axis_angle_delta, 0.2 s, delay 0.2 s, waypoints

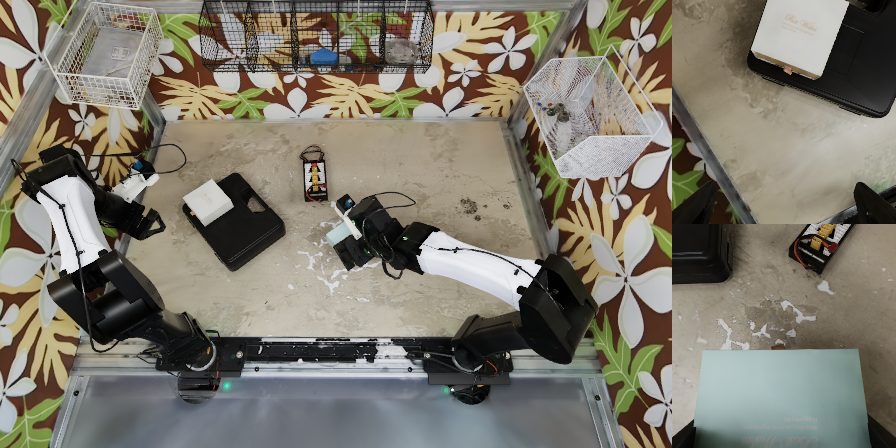R 244 -49 122, 48 38 -79, 63 -78 1, 91. L 257 420 199, 29 -17 -94, -48 -88 1, 94. Camera -170 -22 928, 49 2 -87, 1 -100 -2

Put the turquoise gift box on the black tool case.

right position: 1.4 6.4 1.6; rotation: 0.42 -0.35 -0.84 2.6; gripper: 8.7
left position: 0.0 0.1 0.1; rotation: 0.33 -0.54 0.78 0.1; gripper: 9.5
